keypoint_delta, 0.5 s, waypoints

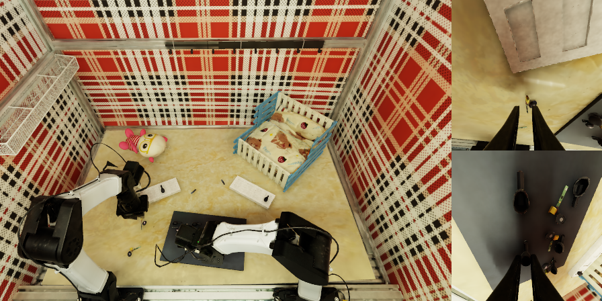R -36 854 275, 4 95 32, 10 -32 94, 14. L -328 848 386, -1 100 -3, 98 1 18, 18. Camera 885, 0 77 64, 100 0 0

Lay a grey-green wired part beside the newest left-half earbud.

R501491499500503489503495512 L500519503496500505505501507
